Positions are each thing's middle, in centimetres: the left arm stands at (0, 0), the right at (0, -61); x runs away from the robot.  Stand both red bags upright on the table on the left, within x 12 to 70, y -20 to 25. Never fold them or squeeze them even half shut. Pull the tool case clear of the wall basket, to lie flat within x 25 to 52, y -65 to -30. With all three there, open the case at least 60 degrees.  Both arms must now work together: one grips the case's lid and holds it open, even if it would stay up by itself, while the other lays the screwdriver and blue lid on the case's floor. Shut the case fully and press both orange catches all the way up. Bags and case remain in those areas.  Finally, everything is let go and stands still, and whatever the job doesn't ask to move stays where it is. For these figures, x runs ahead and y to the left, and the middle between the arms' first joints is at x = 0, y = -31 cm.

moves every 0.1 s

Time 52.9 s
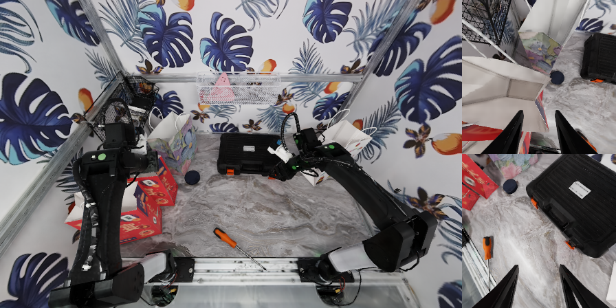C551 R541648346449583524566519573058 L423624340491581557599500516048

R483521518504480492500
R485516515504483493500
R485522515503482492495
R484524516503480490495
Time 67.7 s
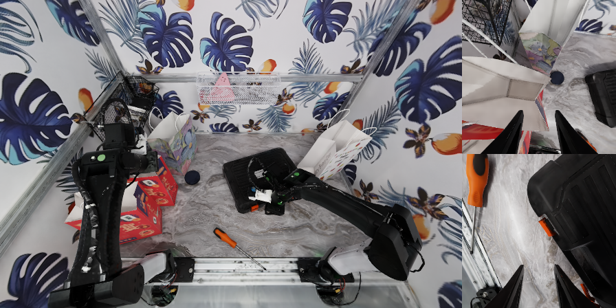C551 R535675316477597499530508595044 L423624340491581558599500516049

R491499502504535497506
R491499503505535497506
R491499504505535497506
R490498504505535498500
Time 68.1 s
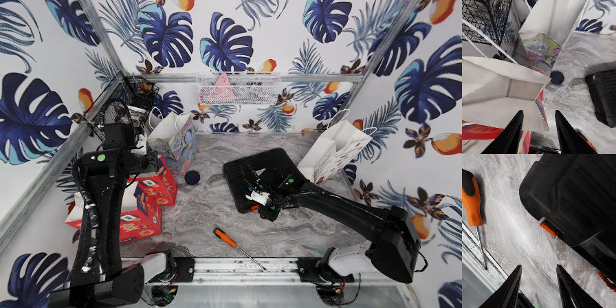C551 R532675312482598504555507583051 L423624340491581558599500516049

R490498506505533498505
R491497507505530499500
R491497509505527499500
R492498508505525498500
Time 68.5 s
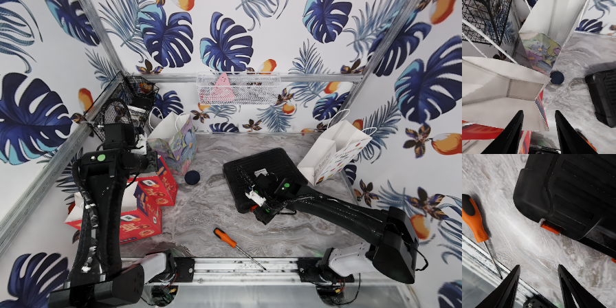C551 R529674311485599508573506568055 L423624340491581558599500516049

R492500507505524497500
R493500507505523497500
R495499508505520498500
R497499510505515499500
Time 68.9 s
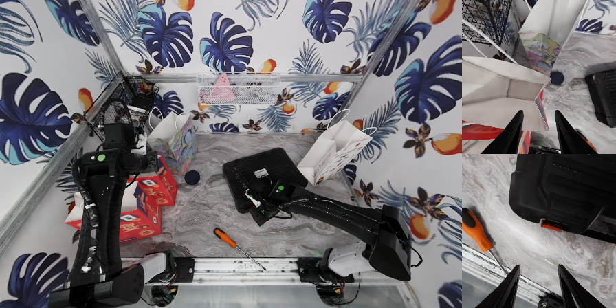C551 R527674309489599509583504556055 L423624340491581558599500516049

R499499512505510499500
R499500512505507499500
R498500512505506499500
R498500512505505500500
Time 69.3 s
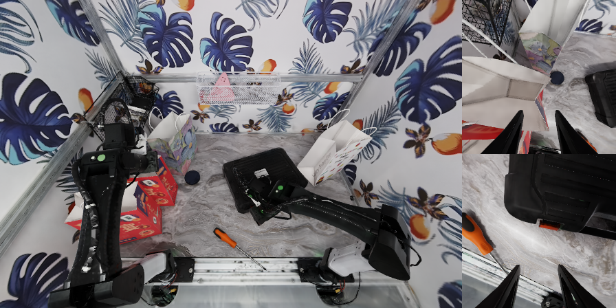C551 R527674310490599511586503552055 L423624340491581558599500516049

R498499510505504500500
R497499508504502501500
R497499506503501501500
R497499504
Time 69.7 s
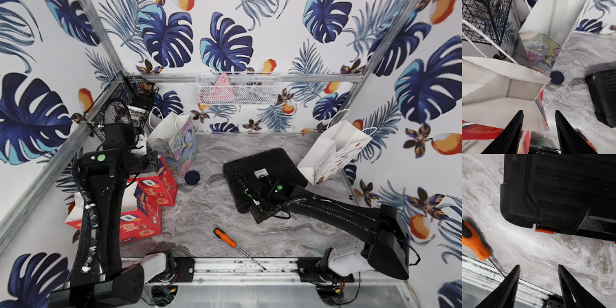C551 R527674312491599514587501549055 L423624340491581558599500516049

R498500502
hold
hold
hold
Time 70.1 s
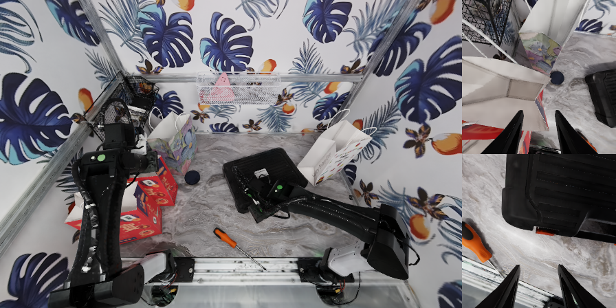C551 R527674312490598515587501549055 L423624340491581558599500516049

hold
R498504508499504500500
R495507518499509500500
R493509525500513500500
R493509528500515501500
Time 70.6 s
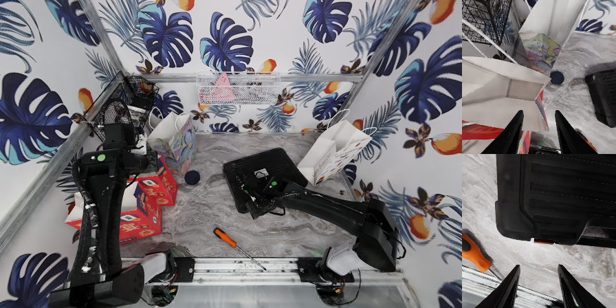C551 R525676316492599514590501544055 L423624340491581558599500516049

R496505520501511501500
R498502512501507501500
R500499505501504500500
R501505503
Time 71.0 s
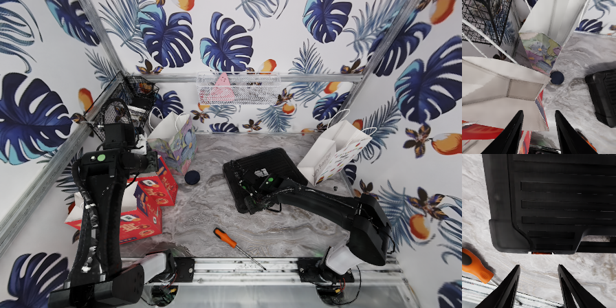C551 R524678321492598516593501537055 L423624340491581558599500516049

R501511504
R501516503
R503518502
R505518500
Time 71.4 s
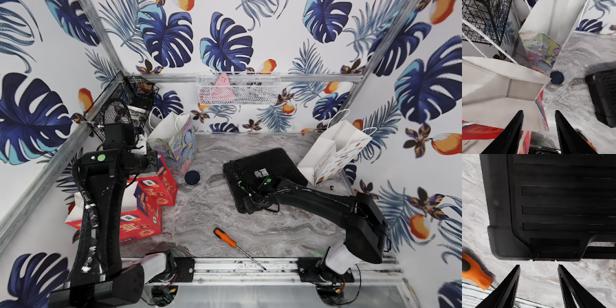C551 R522680322492598517593502536055 L423624340491581558599500516049

R505514500
R505513500
R506513500
R507515500
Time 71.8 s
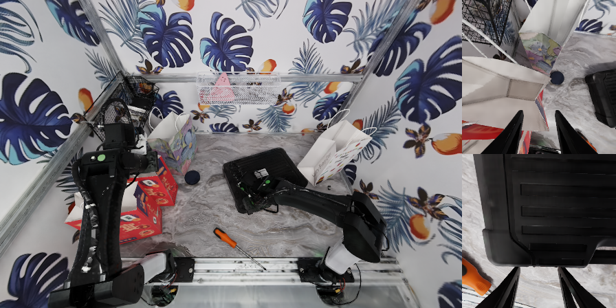C551 R522683322491598517593502536055 L423624340491581558599500516049

R507516500
R506513499
R506509499
R506507499
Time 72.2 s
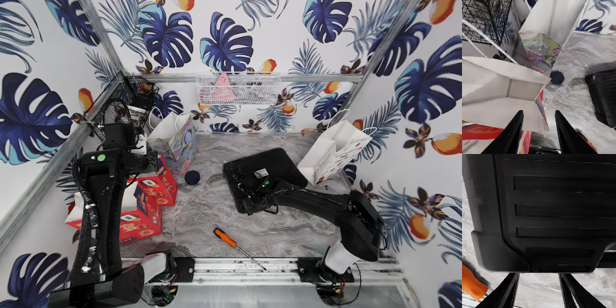C551 R522685322492598516593502536055 L423624340491581558599500516049

R506506499
R506506499
R506506499
R506506499
R504504499
R502502499
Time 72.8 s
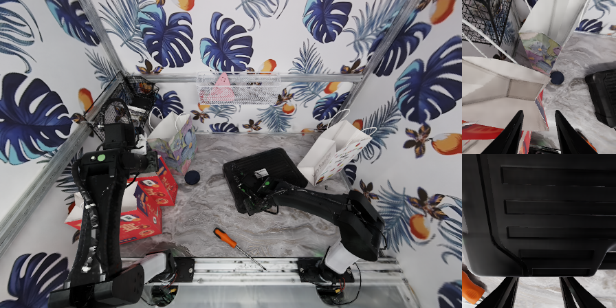C551 R524686322493598516594501535055 L423624340491581558599500516049

hold
hold
hold
R501500499499500500460
R501500499499500500460
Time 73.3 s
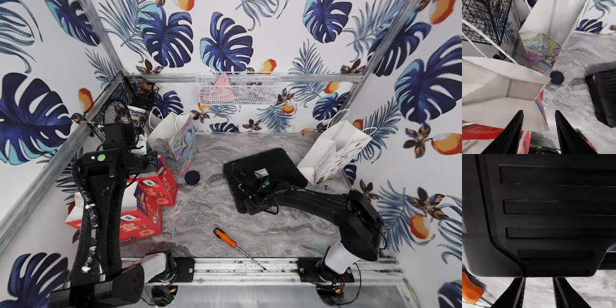C551 R524686322493598516594500535035 L423624340491581558599500516049

R500500499499500500464
R499500499499500501467
R499500499499500501467
R499500499499500501467
R500499498507500504490
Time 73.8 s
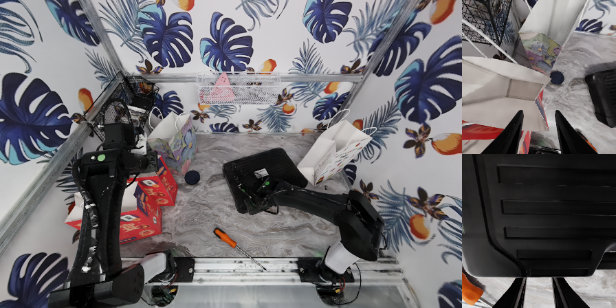C551 R524686322493598517594500535034 L423624340491581558599500516049

R500499497514500506490
R501498496521500509490
R502498497523501509490
R503498497524501509490
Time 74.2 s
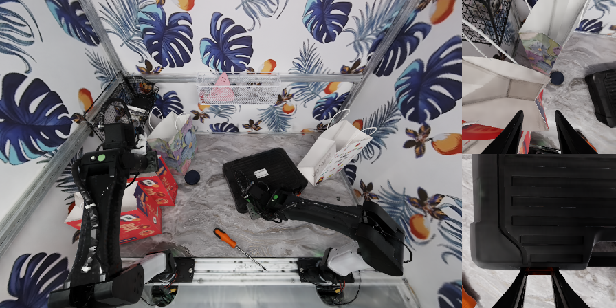C551 R524686322485591538594501535034 L423624340491581558599500516049

R503497496523501509490
R503498496523501509490
R503497496523501509490
R503498496523501509490
